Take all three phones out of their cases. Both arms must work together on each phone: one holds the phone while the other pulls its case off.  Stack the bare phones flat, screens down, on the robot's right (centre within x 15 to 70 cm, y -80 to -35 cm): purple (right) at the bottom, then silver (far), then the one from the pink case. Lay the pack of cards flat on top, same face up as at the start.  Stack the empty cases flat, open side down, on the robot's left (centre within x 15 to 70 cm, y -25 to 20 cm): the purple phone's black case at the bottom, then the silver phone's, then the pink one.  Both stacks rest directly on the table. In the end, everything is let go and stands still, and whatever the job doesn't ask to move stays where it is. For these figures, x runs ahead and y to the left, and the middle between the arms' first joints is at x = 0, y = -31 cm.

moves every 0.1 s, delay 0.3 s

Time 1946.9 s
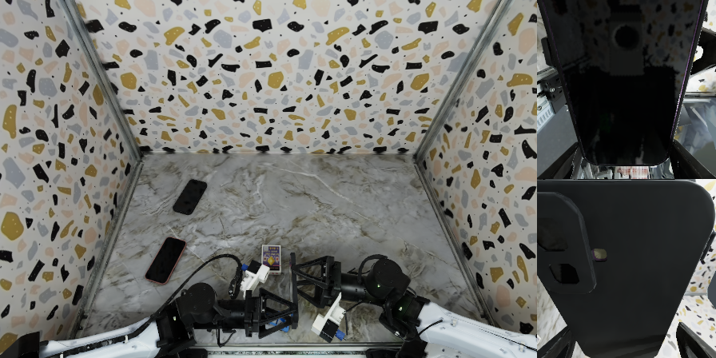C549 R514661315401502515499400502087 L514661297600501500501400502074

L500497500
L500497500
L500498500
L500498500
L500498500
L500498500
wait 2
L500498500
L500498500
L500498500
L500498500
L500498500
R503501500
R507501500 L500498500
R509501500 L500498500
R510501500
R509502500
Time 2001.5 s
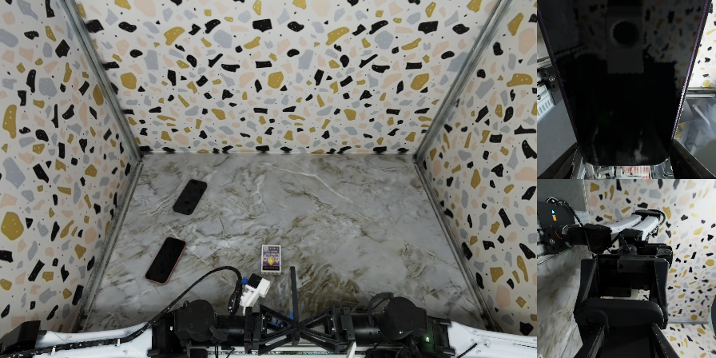C549 R516661288400504498496400500039 L515662289600502499502400501074

R493508498499499495500 L508508499498501506490
R493508498499499495500 L508508498498501506490
R493509498499499495500 L508508499498501506490
R493508498499499495500 L508508499498501506490
R493508498499499495500 L508508499498501506490
R493508498499499495500 L508508499498501506490
R493508498499499495500 L508508499498501506490
R493508498499499495500 L508508499498501506490
R493508498499499495500 L508508499498501506490
R493509498499499495500 L508508499498501506490
R493508498499499495500 L508508499498501506490
R493508498499499495500 L508508499498501506490
R492509498499498495500 L509509499498501506490
R491510498499498495500 L510509499498501507490
R491509498499498495500 L510509499498501507490
R491509498499499495500 L510509499498501507490
R491509498499499495500 L510509499498501507490
R491509499499499495500 L510509499498501507490
R491509498499499495500 L510509499498501507490
R491509498499499495500 L510509499498501507490
R491509498499499495500 L510509499498501507490
R491509498499498495500 L510509499498501507490
R491509498499498495500 L510509499498501507490
R491509498499499495500 L510509499498501507490
R491509498499499495500 L510509499498501507490
R491509498499499495500 L510509499498501507490
R491509498499499495500 L510509499498501507490
R491510498499498495500 L510510499498501507490
R490510497499498494500 L511510498498501507490
R490510497499498494500 L511510498498501507490
R490510498499499494500 L511510498498501507490
R490510498499499494500 L511510498498501507490
R490510498499499494500 L511510498498501507490
R490510498499499494500 L511510498498502507490
R490510498499498494500 L511510497498502507490
R490510497499498494500 L511510498498502507490
R490510498499498494500 L511510498498501507490
R490510498499499494500 L511510498498501507490
R490510498499499494500 L511510498498501507490
R490510498499499494500 L511510498498501507490
R490510498499499494500 L511510498498501507490
R490510498499498494500 L511510498498502507490
R490510497499498494500 L511511497498502508490
R490510497499498494500 L511511497498502508490
R490510498499499494500 L511511498498501508490
R490510498499499494500 L512511498498501508490
R490510498499499494500 L512511498498501508490
R490510498499498494500 L512511498498501508490
R489510498499498494500 L512511498498501508490
R489511498499499494500 L512511498498501508490
R489510498499499494500 L512511498498501508490
R489510498499499494500 L512511498498502508490
R490510497499499494500 L511511497498502508490
R490510497499498494500 L511511497498502508490
R490510497499498494500 L511511498498501508490
R490510497499498494500 L511511498498501508490
R490510498499499494500 L511511498498501508490
R491510498499499495500 L511510498498501507490
R492509499499499495500 L510509498498501507490
R493508499499499495500 L509509498498501506490
R494507499499499496500 L508508499498501506490
R495507500499500496500 L507506499499501505490
R496506500500500497500 L507506499499501504490
R496506500500500497500 L506505500499500504490
R496506499500500497500 L505504500499500503490
R496507499499499496500 L505504500499500503490
R496507499499499496500 L505504499499501503490
R496506499499499497500 L505504500499501503490
R496507500500500497500 L505505500499501504490
R496506500500500496500 L505505500499500504490
R496506500499500496500 L505505500499500504490
R496506499499499497500 L505504500499500503490
R496506499499499497500 L505504499499500503490
R496507499500499496500 L505504500499500503490
R496507500500500496500 L505504500499500504490
R496507500499500496500 L505504499499500503490
R496507500499500496500 L505504499499500503490
R496507499500499496500 L505504500499500503490
R497506500500500497500 L504504500499500503490
R497505500 L503502500
R498505500 L502502500499500502490
R499504501 L501501501500500501490
R499505501 L502501501
R499505500 L502501501
R499504500 L502501501
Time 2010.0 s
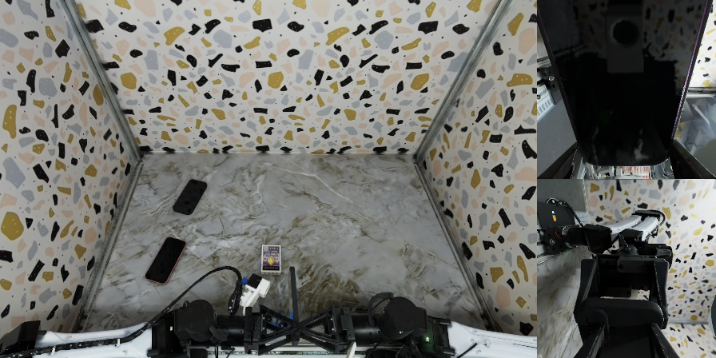C549 R516661288400504498496400500039 L515662289600502499502400501074

R499505501 L502501501
R499505501 L502501501
R499504501 L502501501
R499504501 L502501501
R499505500 L502501501
R499505500 L502501501
R499504501 L502501501
R499504501 L502501501
R499505501 L502501501
R499504501 L502501501
R499504501500500498500 L501500501
R500504501 L500499502500499500490
R501503502500501499500 L499498502
R502503502 L499498502500499499490
R502503501 L499498502
R502503501 L499499502
R501503501
R501503501
R501503501
R501503501
R501503501
R501503501
hold
L500502501
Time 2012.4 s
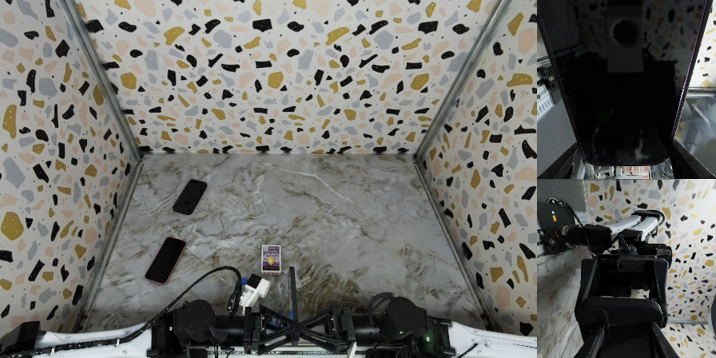C549 R516662288400504498496400500039 L514662289600502499502400501074

L500502500
L500502500
L500502500
R505499500 L500502500
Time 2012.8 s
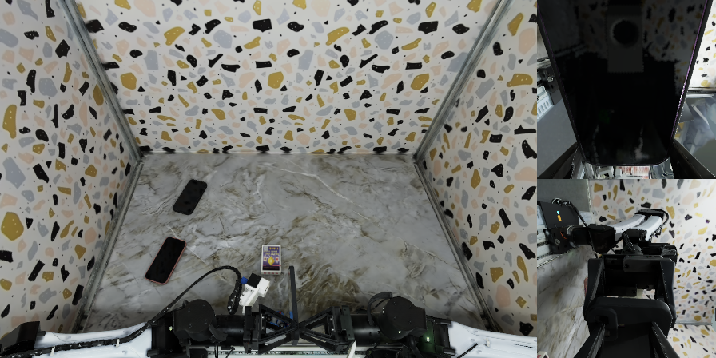C549 R516663288400506498494400501039 L514662290600501500501400501074

R510499500 L500502500
R513500500 L500502500
R512504498 L500502500
R510509497499498497500 L500502500
R508512497499498495500 L500502500
R508511497499498496500 L500502500
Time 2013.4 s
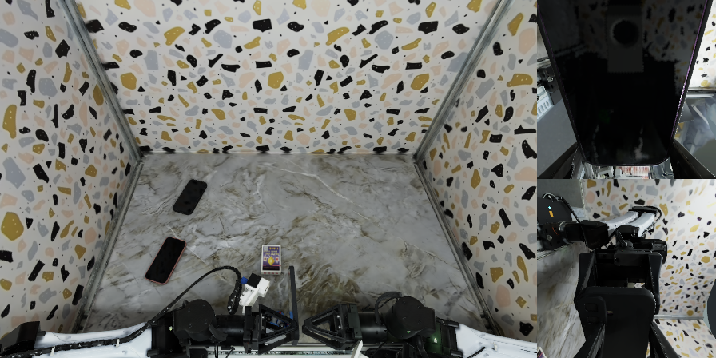C549 R519659289400502500498400499039 L514662290600501500501400501074

R508509497499498496500 L500502500
R507508497499498497500 L500502500
R504508497499498497500
R501508496499498497500
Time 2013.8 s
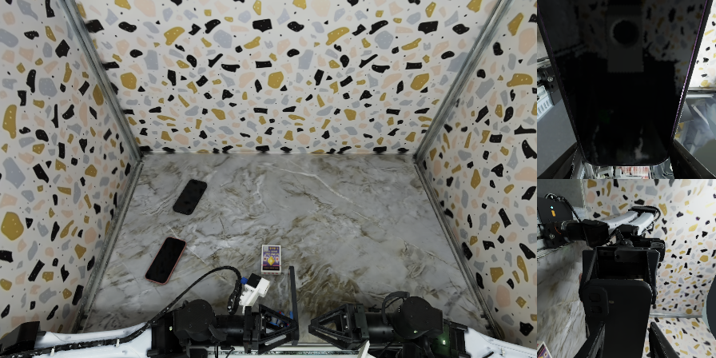C549 R522660289400502500498400500039 L514662290600501500501400501074

R500507496500498497500
R500506497
R500505497
R500503497
